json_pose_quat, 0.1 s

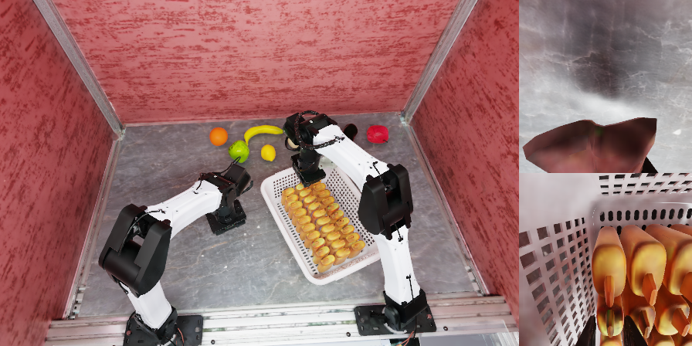R 389 -109 94, 1 -1 -100, -93 -36 0, 19. L 271 132 45, 5 -2 -100, 37 -93 4, 38. Camera -107 44 890, 56 -1 -83, -5 -100 -2
{"right": {"position": [0.389, -0.109, 0.094], "rotation": [0.003, 0.824, -0.567, 0.005], "gripper": 0.019}, "left": {"position": [0.271, 0.132, 0.045], "rotation": [0.014, 0.982, 0.189, 0.023], "gripper": 0.038}}

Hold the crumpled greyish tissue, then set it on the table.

{"right": {"rotation": [0.002, 0.824, -0.567, 0.005]}, "left": {"position": [0.265, 0.138, 0.030], "rotation": [0.002, 0.982, 0.189, 0.004], "gripper": 0.020}}
